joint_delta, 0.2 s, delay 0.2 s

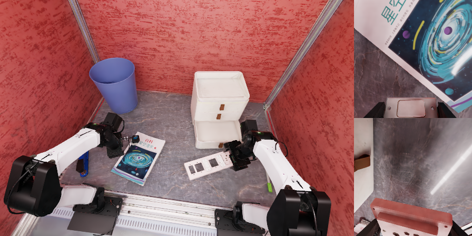R joints 2 74 54 -61 -13 69, 231 -259 119, 13 21 -97, -90 -39 -21, 70. L joints -8 74 45 -48 -1 60, 244 273 84, 23 0 -97, -91 -36 -21, 56. Camera -114 -32 821, 62 4 -78, 10 -99 2

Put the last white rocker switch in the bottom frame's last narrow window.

R500500500500500500484 L366377458517489327459
